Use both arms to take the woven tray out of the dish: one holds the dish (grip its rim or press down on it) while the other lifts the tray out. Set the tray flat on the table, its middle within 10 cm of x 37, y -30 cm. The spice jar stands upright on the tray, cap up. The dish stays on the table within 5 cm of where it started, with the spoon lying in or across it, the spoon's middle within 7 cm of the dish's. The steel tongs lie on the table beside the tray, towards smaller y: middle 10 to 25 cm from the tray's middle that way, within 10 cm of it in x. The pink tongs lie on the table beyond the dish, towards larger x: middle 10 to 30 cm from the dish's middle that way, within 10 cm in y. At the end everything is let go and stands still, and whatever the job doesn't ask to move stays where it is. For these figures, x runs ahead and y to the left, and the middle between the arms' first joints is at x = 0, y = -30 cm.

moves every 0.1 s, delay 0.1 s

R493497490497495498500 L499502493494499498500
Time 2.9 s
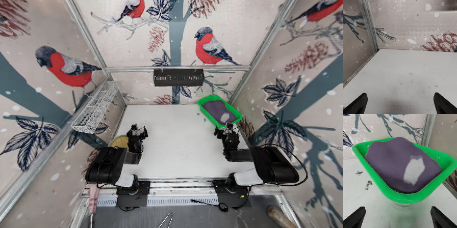C550 R603677357521526594598499479095 L435671357479516596598505520095

R487495480493489496500 L498503487488498496500
R481493472490485494500 L497504481483497494500
R478496470487482492500 L496510478479496493500
R477508468483481491500 L496521478474496493500
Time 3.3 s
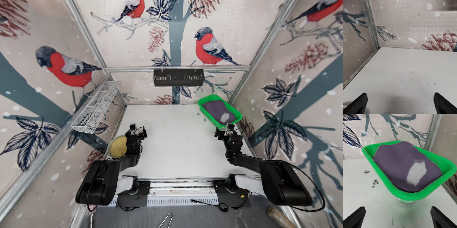C550 R600670352513525596599495487095 L434668353479522595598503521095

R476518465479480491500 L496526477472495493500
R474521464478480491500 L496526475471495493500
R472519465478480491500 L496523473472495492500
R471515467479480491500 L495520472473495492500
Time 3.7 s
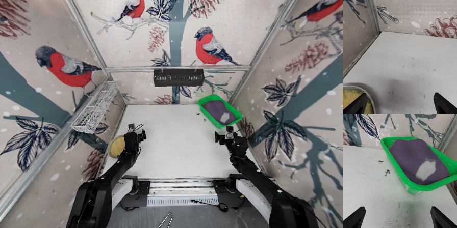C550 R594669342499535594599487506095 L434670348478543588597501524095

R470510468481480491500 L496518471474495492500
R469508468482479491500 L496516470474496492495
R469508467482480491500 L497514470475496492495
R470506467483480491500 L496512468476496491495
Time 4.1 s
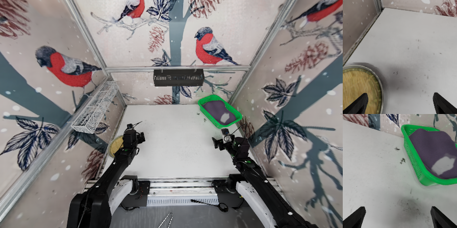C550 R586670335487548587595482524095 L432673342477560576596502528093

R470505467484480491500 L496510467476496491500
R472504468485481491500 L495510465477495491500
R472503468485481491500 L495509464478496491500
R473502469486481491500 L494510463478496491500
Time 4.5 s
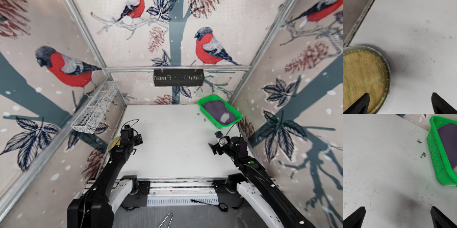C550 R575670325473562573585480548095 L429675334479578559595501532089

R475501470487482490500 L493510462479496491500
R476501471487483490500 L493509464481497492500
R477502471487483490500 L494508465483498493500
R478501471488484490500 L494507466485499494495
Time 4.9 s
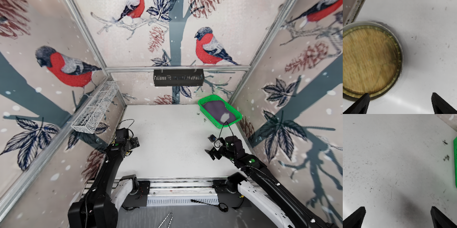C550 R565670316464573559571481568095 L425678324481589543592501539089

R479500471488484490500 L493505468486499494495
R479499471489485490500 L491503469488499494500
R480498472490486491500 L491501470490500495500
R480499471491487491500 L491501471491500495500
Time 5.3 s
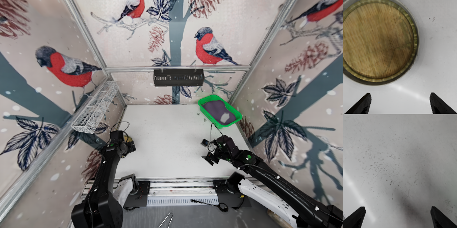C550 R556670307461582542554484583095 L421681315484594530590501544084

R481499472492487492500 L491501472493501495500
R481499472493488492500 L491501472493501496500
R482497473494488492500 L492501472494501496500
R481496472494488492500 L493502472493502495495
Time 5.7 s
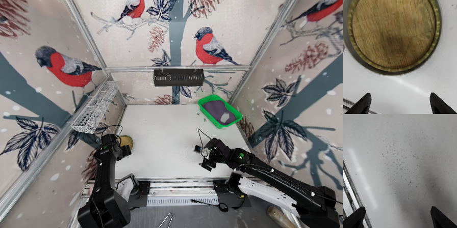C550 R548672298463589527537487592095 L415682307486596523588502548084

R481497473494488492500 L493503471493502495495
R482498472495489493500 L494504471493503495500
R482498472496489493500 L495504472494503495500
R482498472497489493500 L495504472494503494500
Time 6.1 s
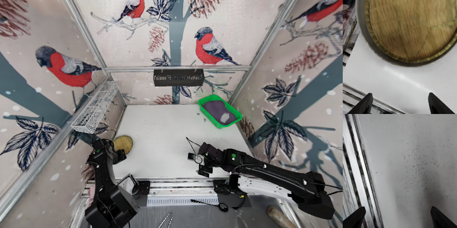C550 R540672289465593516520491598095 L410682299487598518586503551080

R482497473497489493500 L496504472494503494500
R482498473498489493500 L497504472495504494500
R483498473498489493500 L497503473495505494500
R483498472498489493500 L497502473496505494495
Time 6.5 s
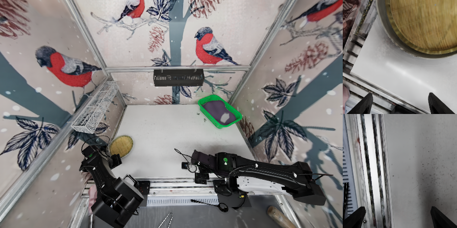C550 R533672279469595508505493600095 L405683291488598513585504553080

R483498472499489493500 L498502474496506494495
R483498472499488493500 L498499475498507495500
R483499472500488493500 L497497476499508496500
R484499472500488493500 L497496476500508496500
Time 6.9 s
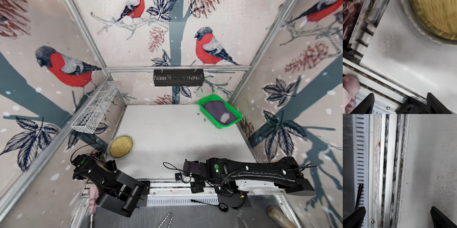C550 R526673270474597502490495599095 L401685281490599509585504553075

R484499471501488493500 L497495476500508497500
R485500471501488493500 L499495477500509497500
R485500471501488493500 L500495477501509496500
R486501472502488493500 L501495478501509496495
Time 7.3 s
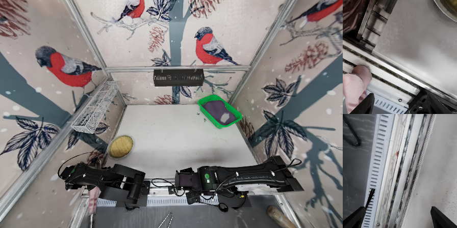C550 R519673260479598499475496597095 L398685272491599507586504552075

R486500472502487493500 L502495477502509496495
R486500472503487493500 L504496478502509497500
R486501472503486493500 L506496478502509497500
R487502472503486493500 L506496479502509496500
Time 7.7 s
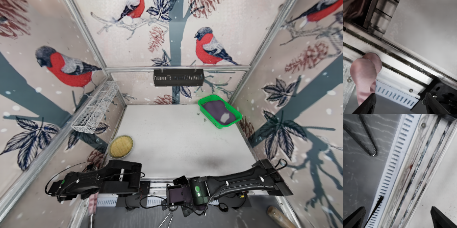C550 R512674250483599497463496593095 L396684262492600505587504549071

R488502472503485493500 L506495479502509496500
R488502472504485493500 L504495479503509497500
R488502472504485492500 L504495479503508497500
R489503472504485492500 L502495479503508497494
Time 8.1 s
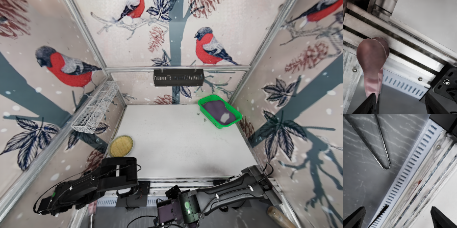C550 R505675240487599497450496586095 L396684253493600505589504546071

R490503473504485491500 L501495480503508497494
R491503474504485491500 L499495480503508497500
R492503474504485491500 L498495481503507497500
R499504484504489492500 L499496489503506498500
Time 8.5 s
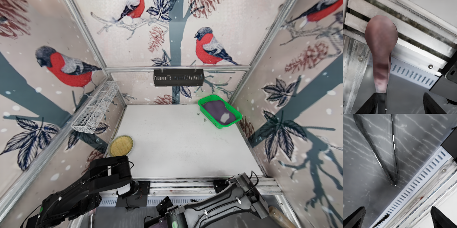C550 R497675230490599497438497578095 L394684244495600505590503543066

R501504486504489492500 L499496490503506498500
R502503488504490492500 L500496491502505498500
R498503486504490492500 L498495489502504498500
R503504490503492493500 L500496493502503498500
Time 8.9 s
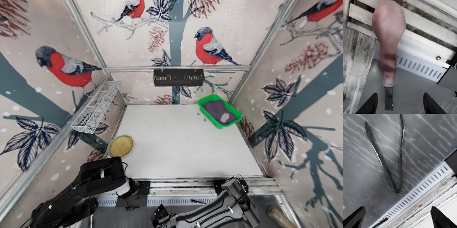C550 R493675224493600498431497572095 L392683239495600505592502540066

R507505493504493492500 L501496494502503498500
R508504495503494492500 L502497495502503498500
R504502493503494493500 L501497495502502498500
R505504493503494494500 L501497496502502498500
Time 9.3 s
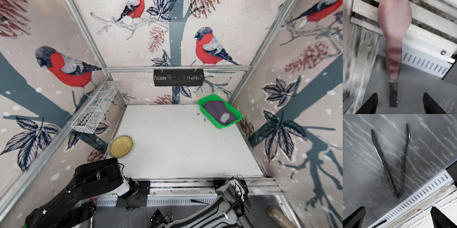C550 R491676221495600498427498568095 L391683236495600505592503538066

R506504494503494493500 L501497496502502498500
R507504494503494493500 L502496496502501498500
R505504494503495493500 L502496496502501498500
R508505497503496493500 L502497498502501498500
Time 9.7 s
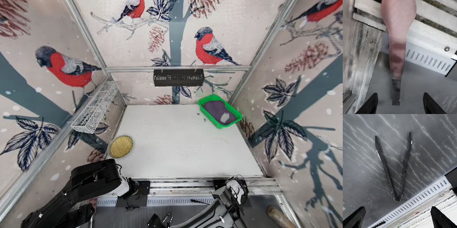C550 R489676218496600499424498566095 L390683234495600505593503537066

R510505499503497494500 L503497500503501498500
R511504501503497494500 L504498502503501497500
R510504502502497494500 L504497502503501498500
R510504502502498495500 L504497503503501498500
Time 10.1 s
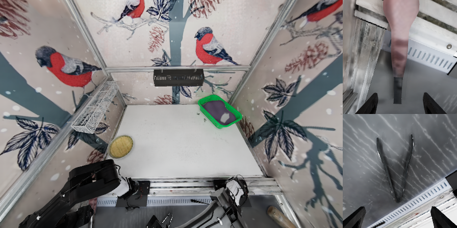C550 R489676217497600499424498564095 L390683233495600505593503537066

R509504501502498495500 L504497504503501498500
R508504501502498496500 L505498504503500497500
R506503500501499497500 L505499505503500497500
R503501500 L504500504502500498500
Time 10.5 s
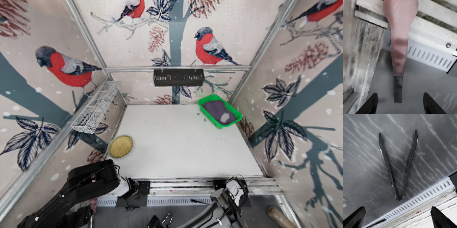C550 R491677218500600501423500563095 L390682233496600505593502536066

L502500503
L501500502
hold
hold
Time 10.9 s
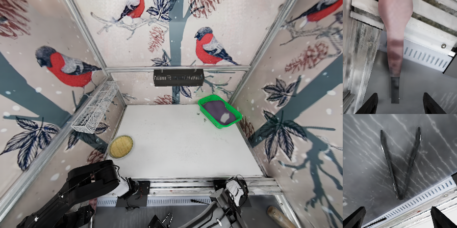C550 R492677218502600501422500563095 L391682233498600507593500536066

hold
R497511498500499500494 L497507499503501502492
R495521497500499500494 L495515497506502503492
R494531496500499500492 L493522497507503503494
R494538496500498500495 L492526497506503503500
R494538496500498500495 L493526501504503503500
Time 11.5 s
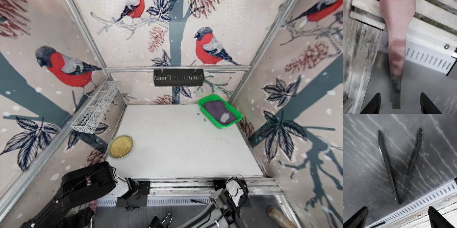C550 R491682217502600502422501562086 L391686233497599512593499535057

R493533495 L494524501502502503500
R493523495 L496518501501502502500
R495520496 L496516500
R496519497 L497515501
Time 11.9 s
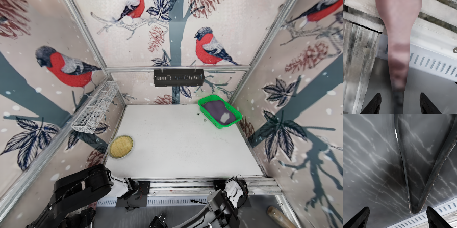C550 R490691217503600502421501562083 L389691233496599515594499534057

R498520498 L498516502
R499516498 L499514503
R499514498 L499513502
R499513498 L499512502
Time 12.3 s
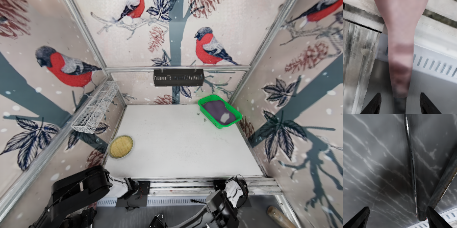C550 R489695217502600502421501561083 L389694233495599515594499533057

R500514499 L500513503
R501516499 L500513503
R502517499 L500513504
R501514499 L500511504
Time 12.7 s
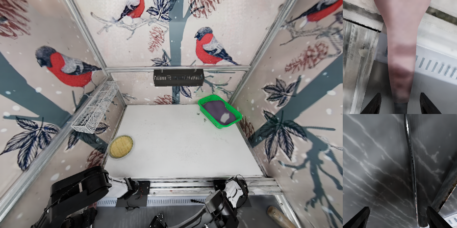C550 R489697216502600501421500561083 L389696233495599515594500533057

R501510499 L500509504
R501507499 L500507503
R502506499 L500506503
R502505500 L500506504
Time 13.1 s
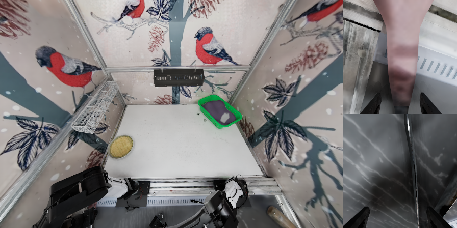C550 R489699216502600501421500561083 L389697233495599514594500533057

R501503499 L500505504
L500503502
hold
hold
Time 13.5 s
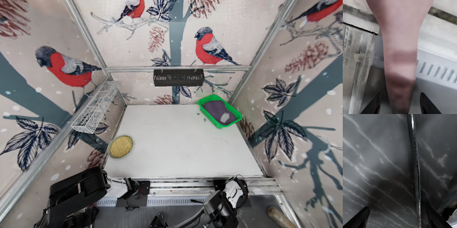C550 R489700216502600501421500561083 L389698234495599515595500532057

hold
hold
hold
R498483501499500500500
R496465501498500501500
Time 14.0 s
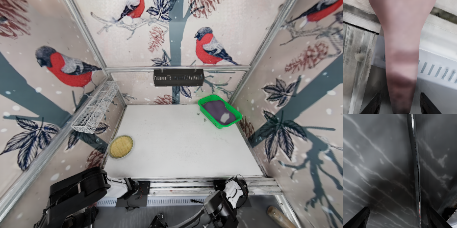C550 R489700216502600501421501561083 L389698233495599515594500533057

R483464501495501504500
R471471501492501507500
R467485503490502507500
R467496506490502506500
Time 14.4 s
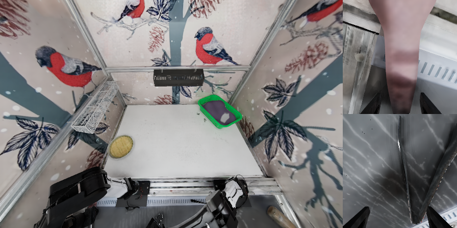C550 R484692215497600496421500561083 L389698233495599515594500533057

R475501505492501505500
R481504500494500505500
R485505497496500505500
R488508497497500504500
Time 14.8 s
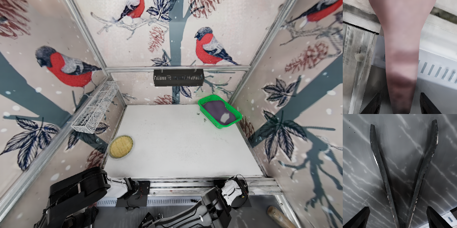C550 R478694217494599490422502562083 L389698233495599515594500533057

R492509499498500502500
R495509500
R495507501
R495507501
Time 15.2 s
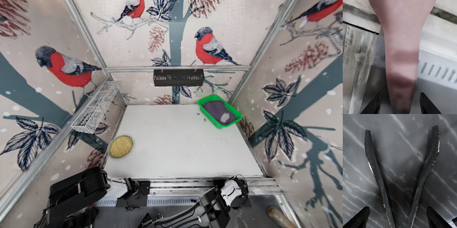C550 R477697216493599489421502562083 L389698233495599515594500533057

R495507501
R495508501
R495507501
R495504501
